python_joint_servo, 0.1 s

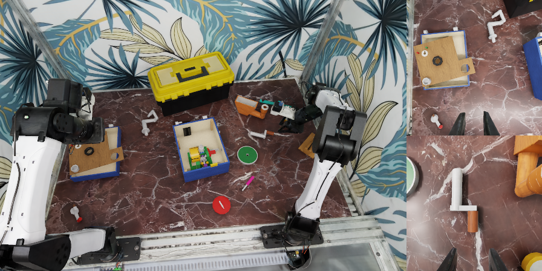R joints -21 121 93 -61 -31 -88, 409 -365 65, 18 48 -86, 93 -38 -1, 36. L joints -7 73 93 -81 -3 -6, 273 284 304, 48 1 -88, 0 -100 -1, 22. Camera -139 -7 882, 55 -3 -84, -8 -100 -1
right.servo_j([-0.363, 2.113, 1.618, -1.058, -0.541, -1.542])
right.gripper.move(0.036)
left.servo_j([-0.115, 1.275, 1.623, -1.408, -0.061, -0.109])
left.gripper.move(0.022)

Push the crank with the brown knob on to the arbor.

right.servo_j([-0.332, 2.136, 1.564, -0.963, -0.538, -1.509])
left.servo_j([-0.116, 1.275, 1.623, -1.408, -0.061, -0.112])
left.gripper.move(0.021)
